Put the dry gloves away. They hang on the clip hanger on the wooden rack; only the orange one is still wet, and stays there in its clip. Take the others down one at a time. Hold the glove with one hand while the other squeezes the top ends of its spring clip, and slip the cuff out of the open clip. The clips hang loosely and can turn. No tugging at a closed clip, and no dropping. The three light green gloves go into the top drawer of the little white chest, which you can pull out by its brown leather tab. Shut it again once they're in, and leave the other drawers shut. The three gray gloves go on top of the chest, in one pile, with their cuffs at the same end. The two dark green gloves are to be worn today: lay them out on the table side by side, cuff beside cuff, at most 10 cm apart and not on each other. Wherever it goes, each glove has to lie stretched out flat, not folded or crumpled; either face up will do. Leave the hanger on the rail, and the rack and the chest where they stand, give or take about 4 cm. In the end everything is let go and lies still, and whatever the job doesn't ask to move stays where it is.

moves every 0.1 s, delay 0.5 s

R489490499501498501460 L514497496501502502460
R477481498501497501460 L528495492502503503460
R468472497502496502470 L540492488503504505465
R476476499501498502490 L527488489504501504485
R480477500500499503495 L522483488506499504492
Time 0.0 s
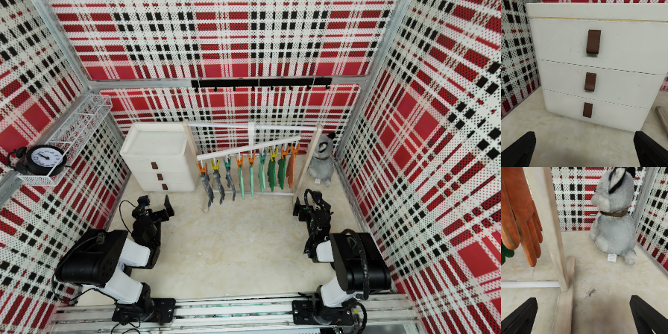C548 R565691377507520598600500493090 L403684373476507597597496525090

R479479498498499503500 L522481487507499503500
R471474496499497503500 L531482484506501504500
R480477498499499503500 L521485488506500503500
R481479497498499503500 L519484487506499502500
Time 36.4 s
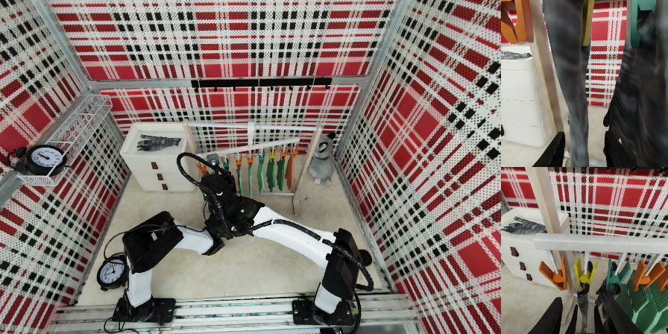C548 R473635368474525593596499527041 L471668379476492597597502524035

L499500502
L500499500500500500464
L500499500500500500464
L500499500500500500486
L500499500500500500495
hold
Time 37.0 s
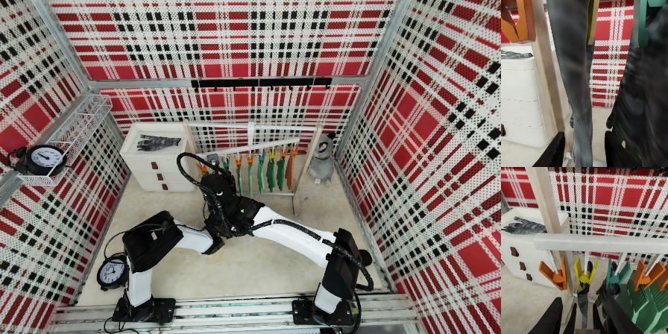C548 R473635368474525593596499527041 L470668380475492596597502525035

hold
L500498500
L500497500
L500497500
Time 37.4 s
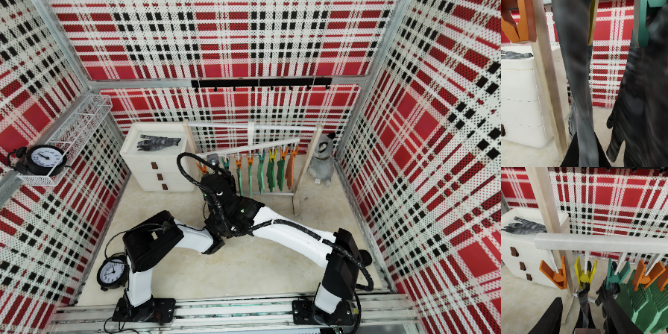C548 R473635368474525593596499527041 L470668380475492596597502525005

L500497500
L500497499
L500497499
L500498499
L500497499
L500497499
L500497499
L500497499
L500497499
L500497499
L500497499
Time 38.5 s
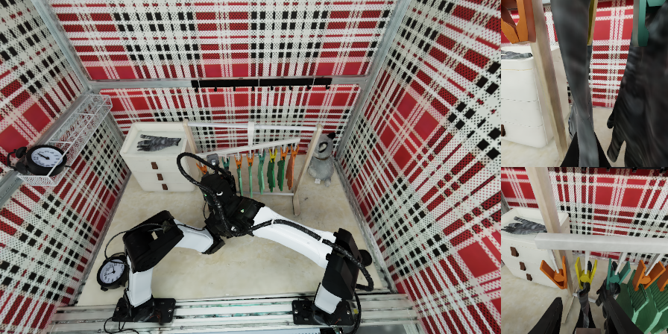C548 R473635368474525593596499527041 L470668380475492596597503525005

hold
hold
hold
hold
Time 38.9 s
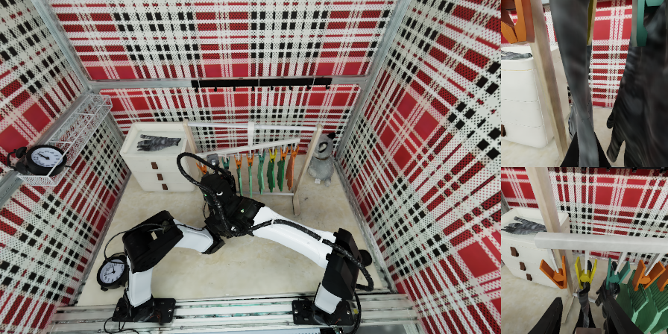C548 R473635368474525593596499527041 L470668380475492596597503525005

hold
hold
hold
hold
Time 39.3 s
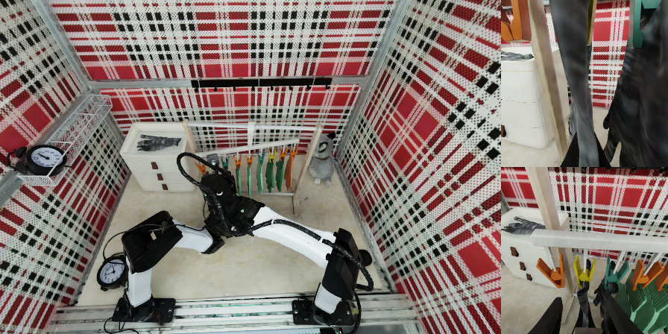C548 R473635368474525593596499527041 L470667380475492596597502526005

hold
R498501507500502500500
R496503514
R493504519500503500500
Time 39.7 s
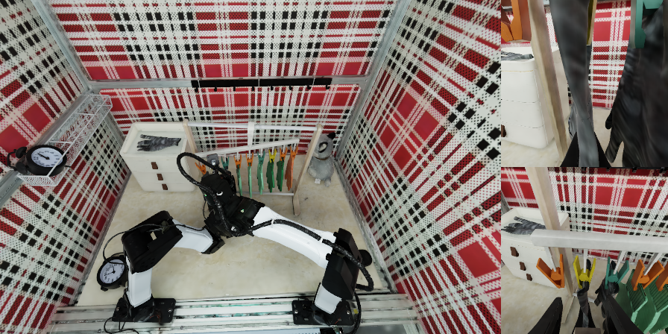C548 R473635368474525593596499527041 L470667380475492596597502526005

R491507524499504499500
R490510524499504499500
R491509521499503499500
R494508515
R495506514500502500500
R495505513
R494506514500502500500
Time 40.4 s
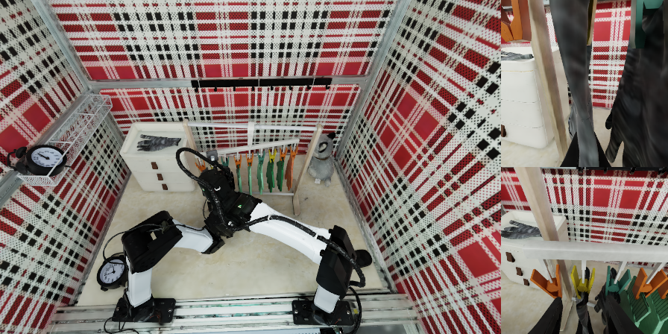C548 R471635373477524594597499524041 L470667380475492596597502526005

R494505512
R494505512
R495505513500502500500
R494505514
